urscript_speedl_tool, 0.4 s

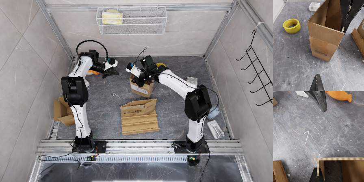R -27 750 522, -64 73 23, 42 8 90, 2. L -136 752 583, 86 51 0, -1 2 -100, 0. Camera 922, -1 86 51, 100 1 0

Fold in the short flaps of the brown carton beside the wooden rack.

speedl(in_tool([0.000, -0.001, 0.001, 0.00, 0.00, 0.00]), a=5) # right
rq_move(255) # right
speedl(in_tool([0.003, 0.001, 0.002, 0.00, 0.00, 0.01]), a=5) # left
rq_move(255) # left
